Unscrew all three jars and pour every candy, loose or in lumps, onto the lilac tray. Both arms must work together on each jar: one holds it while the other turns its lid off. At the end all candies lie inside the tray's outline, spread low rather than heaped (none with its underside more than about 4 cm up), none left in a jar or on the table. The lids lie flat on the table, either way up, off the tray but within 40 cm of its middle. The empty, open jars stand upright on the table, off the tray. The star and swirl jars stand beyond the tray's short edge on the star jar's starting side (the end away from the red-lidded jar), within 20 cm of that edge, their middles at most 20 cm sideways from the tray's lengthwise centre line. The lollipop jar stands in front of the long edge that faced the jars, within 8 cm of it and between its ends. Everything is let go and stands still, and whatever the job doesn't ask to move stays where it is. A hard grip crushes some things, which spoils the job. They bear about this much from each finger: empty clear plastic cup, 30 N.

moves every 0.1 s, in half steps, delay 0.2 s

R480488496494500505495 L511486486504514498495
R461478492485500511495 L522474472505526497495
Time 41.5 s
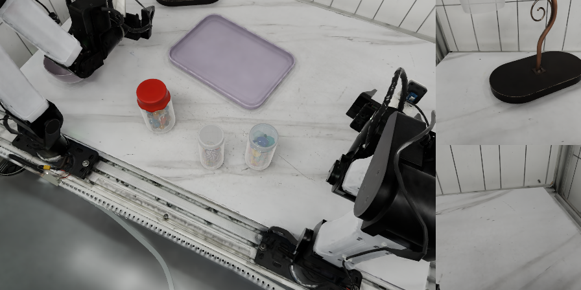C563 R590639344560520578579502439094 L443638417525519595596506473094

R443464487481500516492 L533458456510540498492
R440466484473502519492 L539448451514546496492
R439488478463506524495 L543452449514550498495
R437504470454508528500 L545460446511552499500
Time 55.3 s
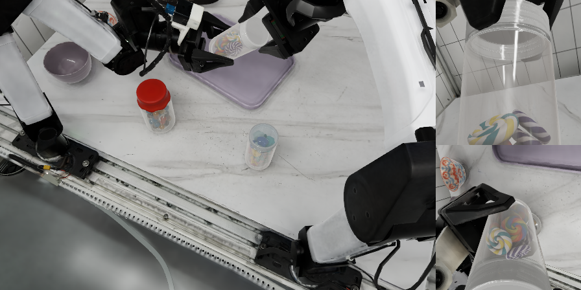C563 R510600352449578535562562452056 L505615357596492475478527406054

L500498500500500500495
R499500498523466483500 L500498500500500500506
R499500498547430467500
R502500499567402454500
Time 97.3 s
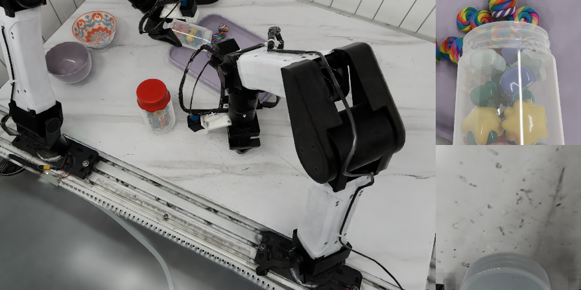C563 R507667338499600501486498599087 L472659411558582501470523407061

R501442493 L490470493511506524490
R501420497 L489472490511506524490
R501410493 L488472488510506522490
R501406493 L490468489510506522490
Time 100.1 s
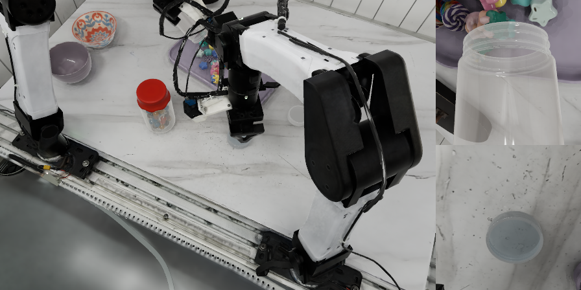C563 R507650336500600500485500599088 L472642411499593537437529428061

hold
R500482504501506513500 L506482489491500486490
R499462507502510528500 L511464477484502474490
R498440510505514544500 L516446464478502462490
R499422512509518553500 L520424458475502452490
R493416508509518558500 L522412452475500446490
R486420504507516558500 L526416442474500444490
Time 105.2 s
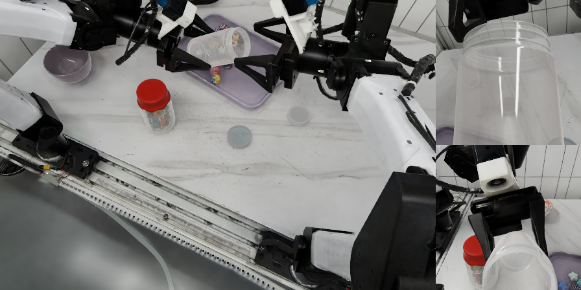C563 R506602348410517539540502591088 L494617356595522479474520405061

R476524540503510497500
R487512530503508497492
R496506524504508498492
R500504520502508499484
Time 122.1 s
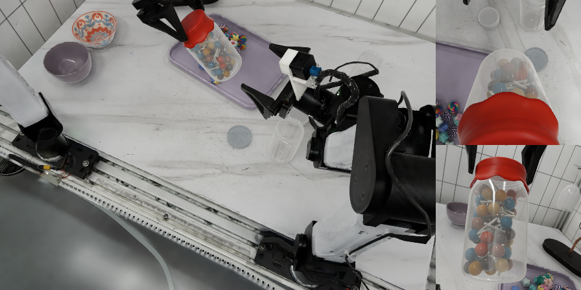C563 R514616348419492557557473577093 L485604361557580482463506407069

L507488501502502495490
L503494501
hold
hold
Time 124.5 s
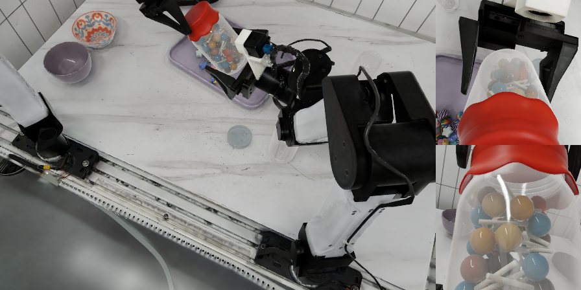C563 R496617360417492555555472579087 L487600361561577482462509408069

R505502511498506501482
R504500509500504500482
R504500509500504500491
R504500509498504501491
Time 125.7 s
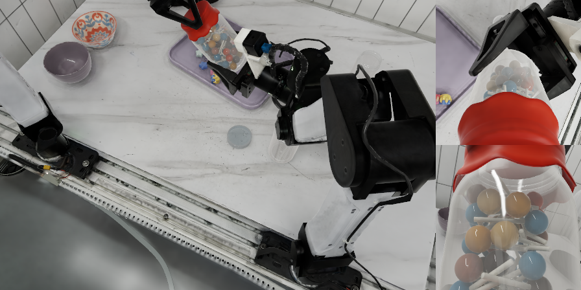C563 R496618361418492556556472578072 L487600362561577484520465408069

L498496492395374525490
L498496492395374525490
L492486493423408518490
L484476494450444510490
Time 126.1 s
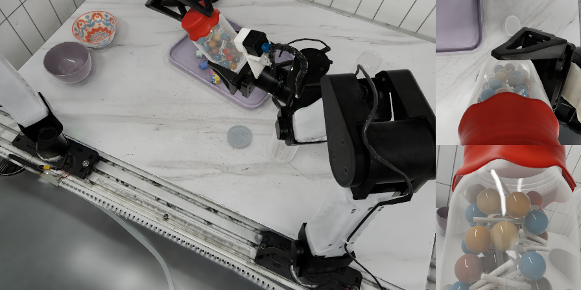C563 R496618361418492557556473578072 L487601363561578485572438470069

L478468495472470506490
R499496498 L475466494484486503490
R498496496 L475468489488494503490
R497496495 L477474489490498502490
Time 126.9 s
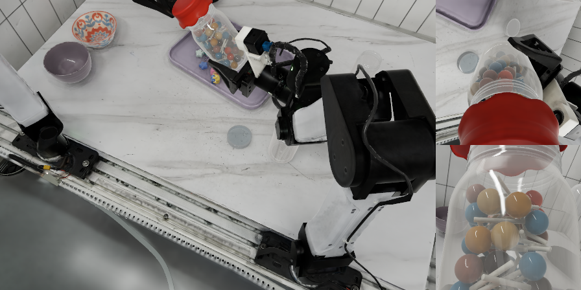C563 R497618362419493559558474577072 L483594363562577485578438501069

R495496494 L484488499
R497496493 L488496497
R497496495 L490500498
R498496496 L491500500
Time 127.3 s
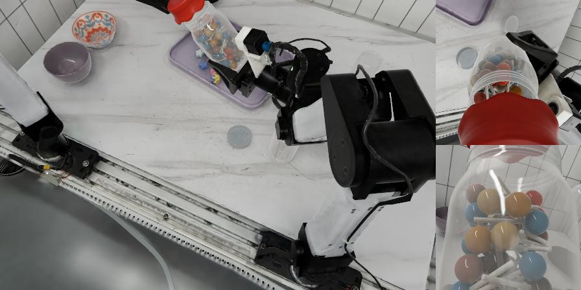C563 R496618362419493558558474578072 L482592363562577485578437502069

L492500502
L492500502
L494500501
hold
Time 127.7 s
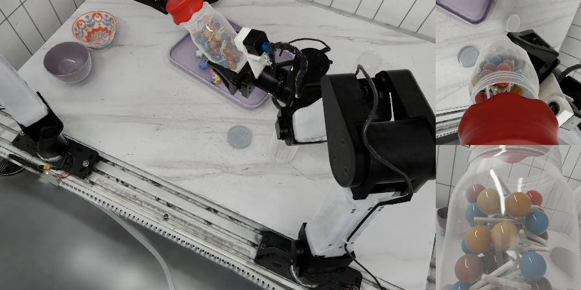C563 R496618361418493557557474578072 L481592363562577484578438503069

hold
hold
hold
hold
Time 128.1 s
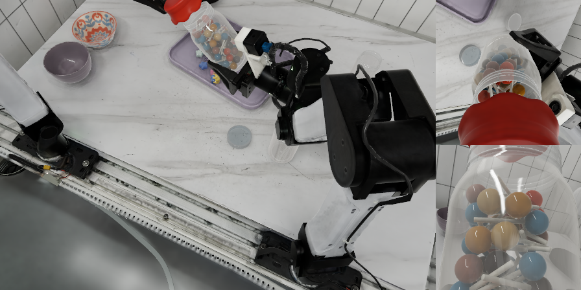C563 R496618361418492557557474578072 L481592363561577484579438503069

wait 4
R527512510493504494490 L484514508505502506490
R553524519486508489490 L467526513508502512490
R572534526478512486490 L454536515508504518490
R580534529475512485490 L453558508508506523490
R574536525473508484490 L456572501507508525490
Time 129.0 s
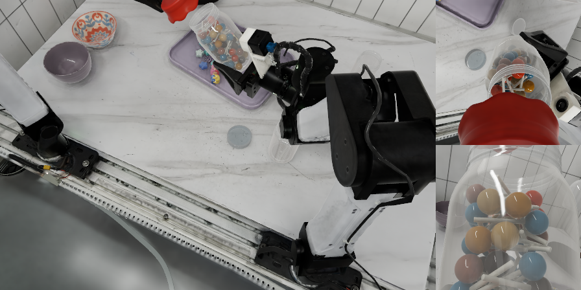C563 R501620363420496560558474577072 L478593365559579486580440501069

R573542524468506484490 L462582498508508527490
R551538514472502487490 L471562500507506521490
R551542510472502487490 L478560504509504520490
R554544508470502487490 L480564505511506519490
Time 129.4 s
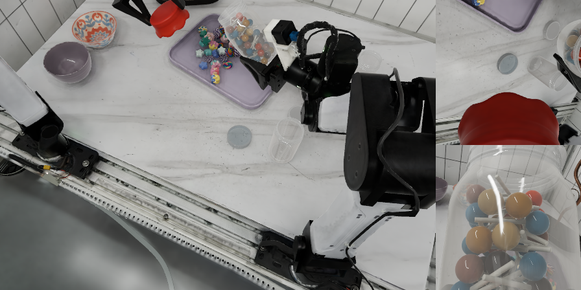C563 R515624369426508567563476574072 L472604366548587486587452498069

R566546514469504486490 L478580504510506522490
R553536509473504490490 L484562503508506518490
R544548504470502487490 L486564502510506517490
R538566500465500486490 L486570504513508518490
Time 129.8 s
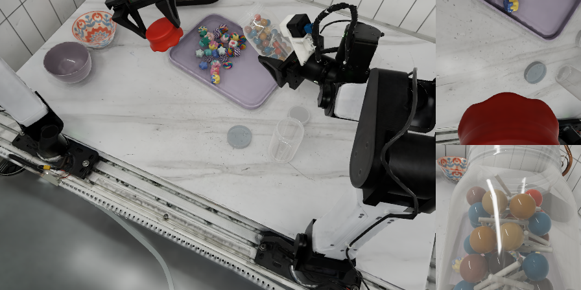C563 R525628373431521569566479572072 L468615367537592488592462495069

R546574505463502482490 L481590502511508524490
R539584499461504478490 L479592503512508525490
R526594490460502476490 L481592507512508525490
R511596482460500476490 L482596508512506525490
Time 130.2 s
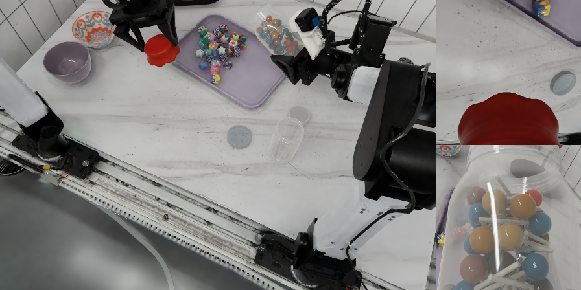C563 R534633377436535569566479572072 L465627367526596491596473491069

R507592481462500476490 L484600508511506528490
R500588480464498475490 L485602505511506528490
R493582481466498474490 L487600506512506525490
R492572484466496469490 L487602506511504524490
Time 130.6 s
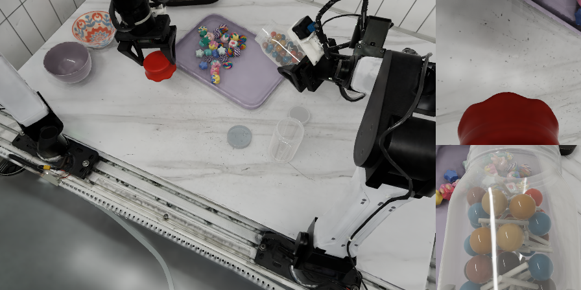C563 R537643376443551565565480573072 L462639368516599494598484487069

R494566483464498466490 L489602505510502522490
R495550485469498472490 L493578503508500518490
R494534483470498470490 L496564500506498513490
R495524480471500465490 L496554500506498508490
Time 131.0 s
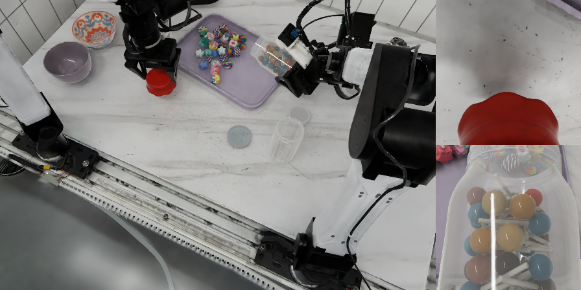C563 R536651377453567558561477576072 L461654369505600497598495483069

R495512480471500461490 L494550496503498507490
R496506478472498462490 L491548491500498509490
R502504475472498462490 L492534493499498507490
R505502473472500464490 L491524491499496507490
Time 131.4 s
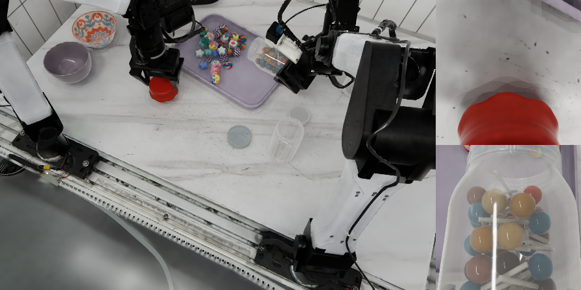C563 R535651378467578553556472578072 L461661370503600500598497483069

R504502471473498466490 L488516488499498507526
R504502470471498467490 L487514486499498507526
R507502468471498467490 L484514485498498510517
R508500470471498467490 L484512485498498510500
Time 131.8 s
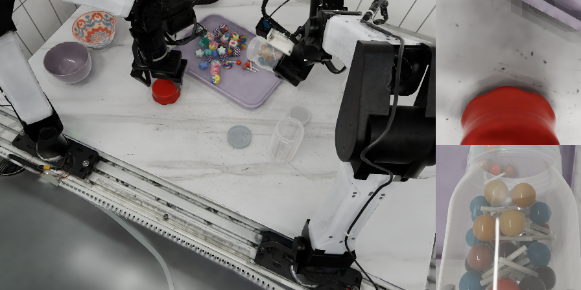C563 R536648378482586548550466580072 L462662370504600501598497483084

R509504467470496468490 L484482485498498510500
R508504465470496468490 L484452485497498508500
R506512464472496478490 L487452486497498508500
R506514462473496480490 L487434486499498507500
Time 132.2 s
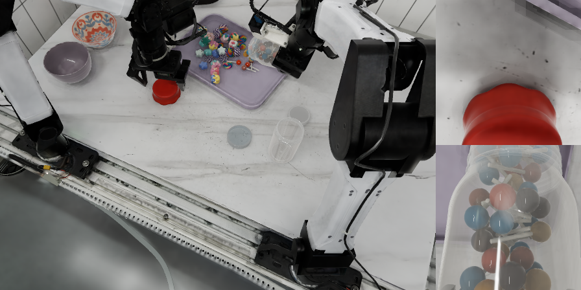C563 R536643379496590543544463582072 L462661370502600500598498483093

R506516462473496480490 L483434482497498508500
R506516464473496480490 L480432481497498508500
R502520466473498484490 L480450481497496508500
R502516466470496479490 L479474479495498509500
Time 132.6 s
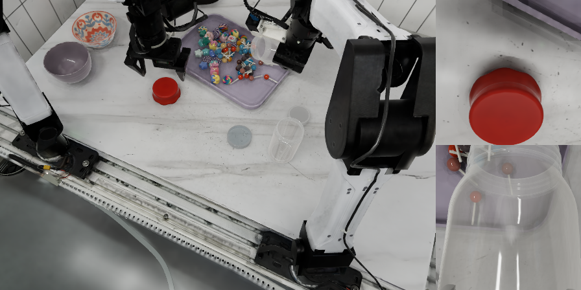C563 R537640378504591541539461584072 L463652371503600501598497483093

R504510465467496471490 L479492479496498511500
R502502466467494467490 L483498482497498508500
R503502463465494468490 L487498486499498507500
R507508457466494469490 L490498487498498505500
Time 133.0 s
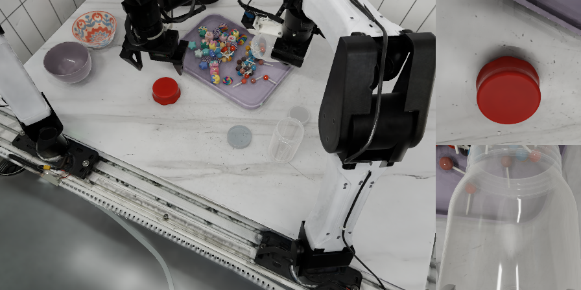C563 R537637379512592537534461586072 L462647370502600501599498483093

R510518456468496478490 L490498489
R510520456468496478490 L492498493
R508516461468496478490 L494498496
R506512466469496477490 L497500497
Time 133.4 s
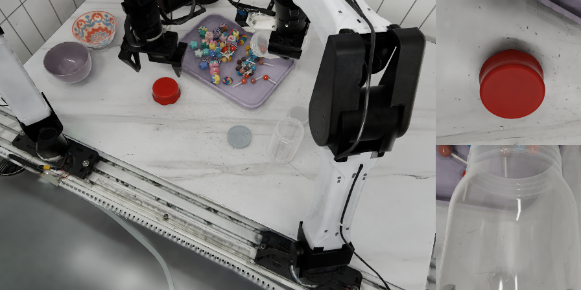C563 R536633379522592533527461588072 L461647369500600500599499483093

R506510464469496477490 L497504499
R506516460471496480490 L497504499
R508520461473498484490 L499504498
R508526461474498488490 L499504498
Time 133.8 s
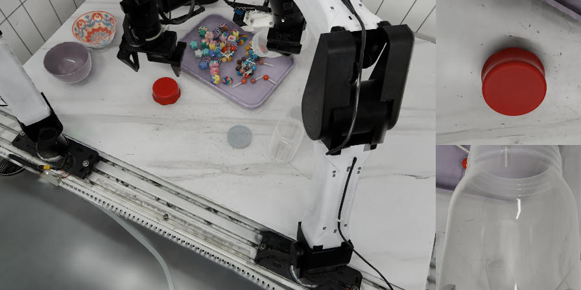C563 R536631380529591530523463590072 L461646369500600500599500484093

R508526465476498491490
R505526467477498493490
R505526467479498492490
R504522471481498493490
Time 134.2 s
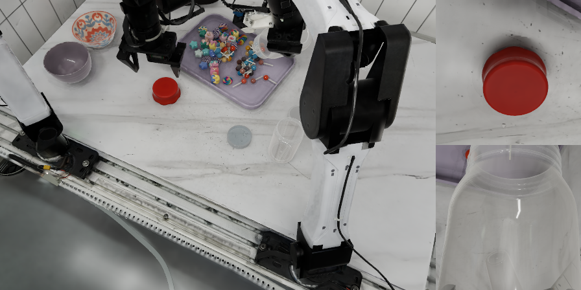C563 R537631378532591528521465591072 L460647368500600500599500484093

R502514477485500496490
R502510481490500498490
R502504490
R500500496
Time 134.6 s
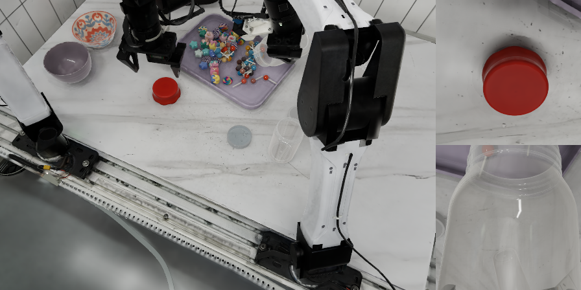C563 R537634376534592522520470593072 L460647368500600500599500484093

hold
hold
hold
R491486495507500515490 L507488501505510491500
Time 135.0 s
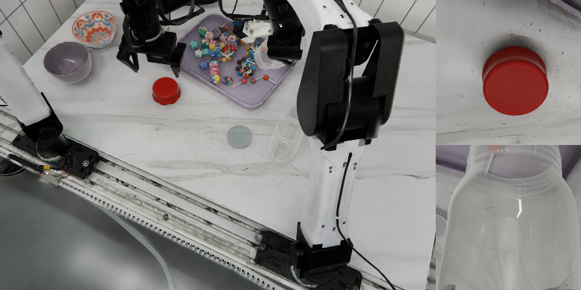C563 R537634375534592521520472594072 L460647368500600500599500484093

R482474491511498528490 L511474499511520482500
R475460485516496543490 L516460497515530471500
R468440488524496553490 L523448498519538465500
R464432490529496557490 L528446498520542462500
R458440491530496559490 L530450497518544463500
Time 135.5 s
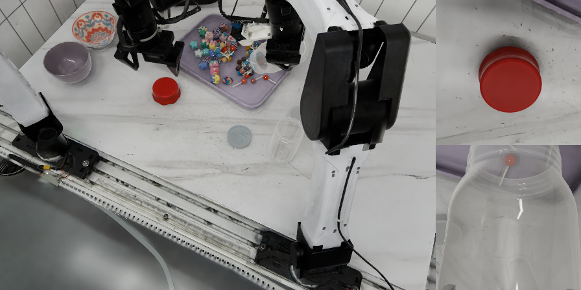C563 R535634372525595520521474594072 L461644368508600505597494476093

R447452489529494562490 L531452496517546461500
R442458489529494562490 L532450498519546460500
R440456490529494563490 L532448498521546459500
R439448493532496564490 L531446501520544458500
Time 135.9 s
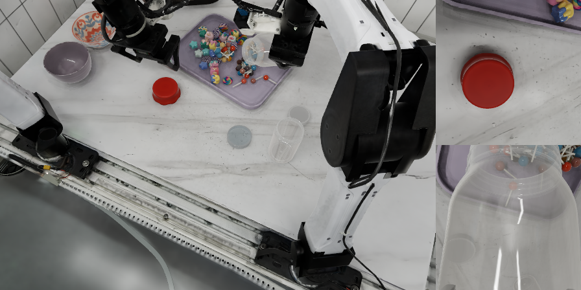C563 R531628367501596530528471592072 L463636366526596510588481457093

R440444495535496565490 L532444503522546457500
R438440496535496565490 L534442502522546457500
R438442496535496565490 L535440499522548457500
R437440498536496567490 L537436498524548456500
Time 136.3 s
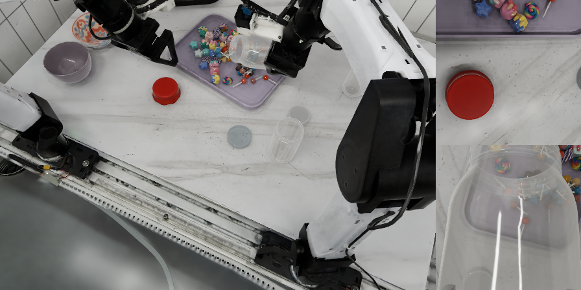C563 R523625362473588539536472589072 L465629366546588511572470437093

R438444496536496567490 L537436498523548454500
R438444494536496567490 L536434497525548453500
R438442494536494567490 L533432496525548453500
R439438493537494566490 L534430493526550452500
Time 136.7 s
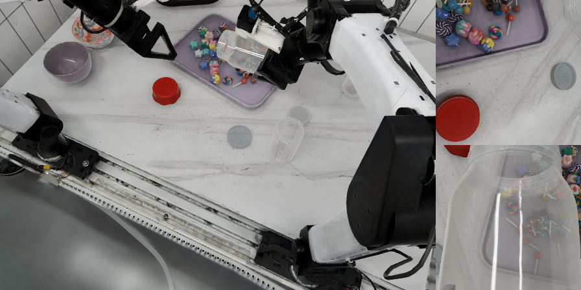C563 R517625358454576546543474587072 L468623365561579508555465424093

R442434494540494567490 L534428493526550452500
R444432493540494567490 L533426491527550450500
R443428491542492567490 L531426490527550450500
R443422491542492567490 L528424489527550450500
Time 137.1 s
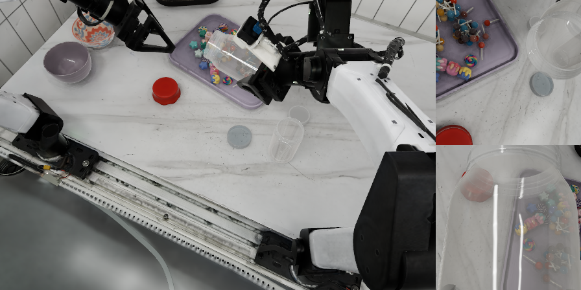C563 R509625353437557552550480584072 L471617365575566501533464413093

R456420496538492549490 L528422489527550450500
R470418501533492533490 L528422489529550449500
R484416508532492521490 L529422491529550449500
R490434502524492513490 L529418491530550446500
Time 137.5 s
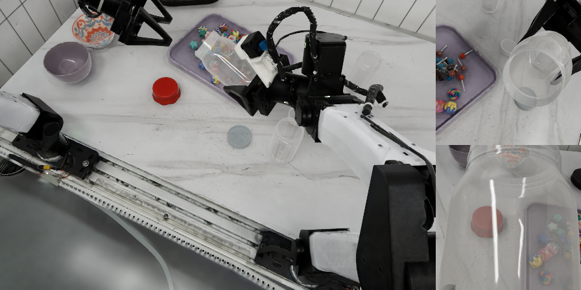C563 R504625351426536557556486581072 L473610364585551490509467406093

R490450498519492509490 L522426494526538457500
R492456497517494508490 L523436492524536458500
R495462498516496506490 L524442489523534459500
R497474497511496504490 L523448492522532461500
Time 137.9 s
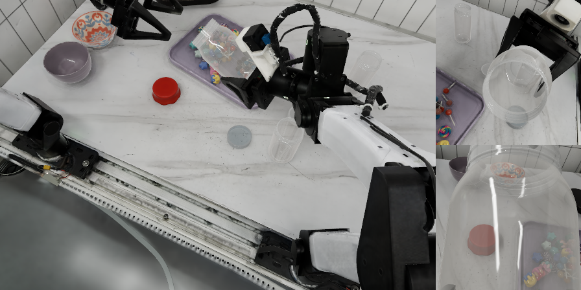C563 R502619352424527558556483581072 L477603362590537476484476404093

R499488498505498502490 L523456492521530464500
L522460490520528467500
R503504501 L522464490519526469500
R503506501 L521468488517526470500
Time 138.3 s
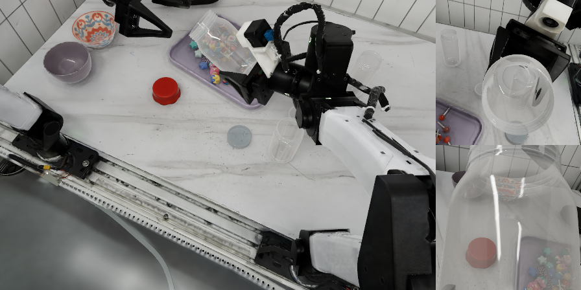C563 R502615352422523558555480581072 L479601362591528469473483405093

R503506501 L521470488517524470500
R502506499 L515474491513520476500
R500506500 L507476492510514480500
R500506500 L504482494508512485500
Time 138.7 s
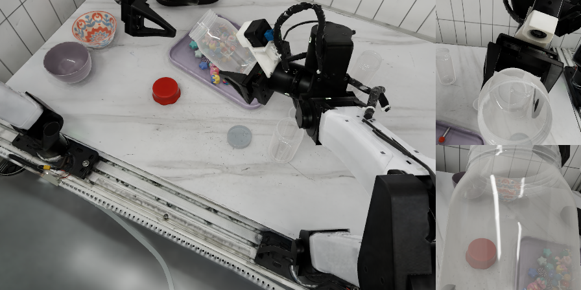C563 R502615352422522558555480581072 L482599361590522463464491407093

R501504502 L502484495508510488500
R503504501 L502484495506508489500
R503504501 L502486495504508489500
L501488497503508492500
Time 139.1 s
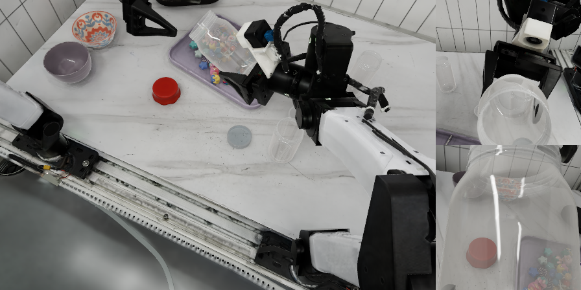C563 R502615352422523558555480581072 L483598360590520462462494408093

L501494497502506495500
L500496500
L500494500
L500494500
